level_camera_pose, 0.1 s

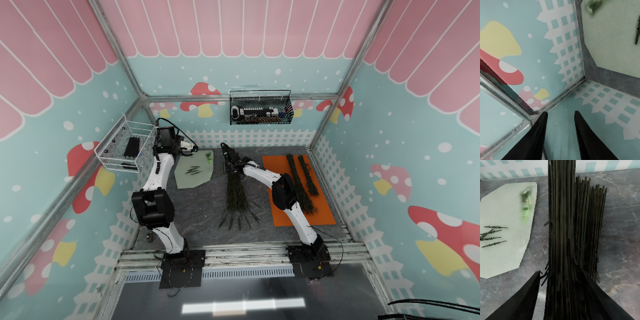R -55 797 604, -28 79 54, 96 20 21, 58. L -341 602 645, -19 52 84, -28 79 -55, 39. Camera 884, 1 76 65, 100 -2 0
R486699401472579554596520521058 L415650411481552584472579445039

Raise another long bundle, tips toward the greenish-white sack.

R486699401471579554596520522016
